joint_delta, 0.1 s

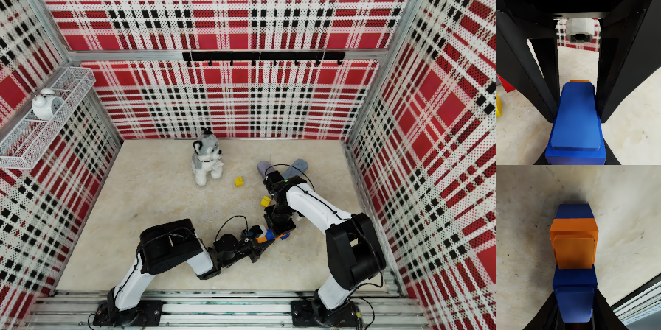R joints 26 94 66 -64 -11 89, 239 -159 80, -10 16 -98, -90 -44 2, 31. L joints -63 128 43 76 0 1, 231 -144 44, 45 -88 -16, -89 -46 0, 31. Camera -119 -73 887, 63 1 -78, 0 -100 -1

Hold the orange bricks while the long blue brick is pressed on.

R495526466507519501469 L500500521543500500497
